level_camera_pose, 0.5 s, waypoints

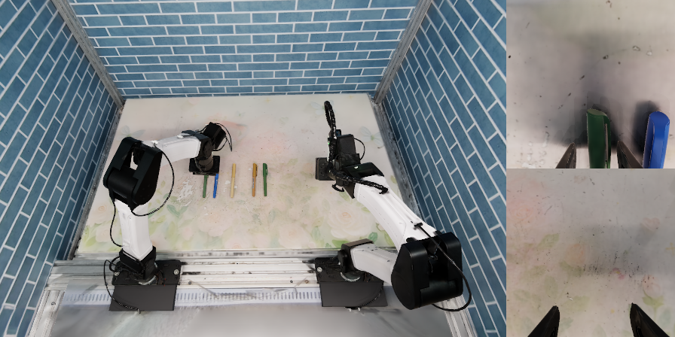R 227 757 481, -1 78 63, 100 0 1, 58. L -195 880 541, -12 97 22, 99 13 0, 33. Camera 898, -2 85 53, 100 2 0
R557689370499578563600500501058 L451720385488597522599513500033

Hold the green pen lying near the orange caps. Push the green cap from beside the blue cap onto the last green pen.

R557689370499578562600500501059 L449703386489597524599511501038
